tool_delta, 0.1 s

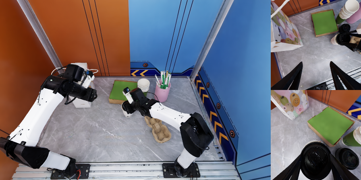R -39 713 491, -46 70 55, 77 0 64, 69. L -250 573 455, 16 87 47, 95 0 -33, 70. Camera 858, 0 76 65, 100 0 0

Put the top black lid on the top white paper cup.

R506498505501503499495 L479542526498487504513
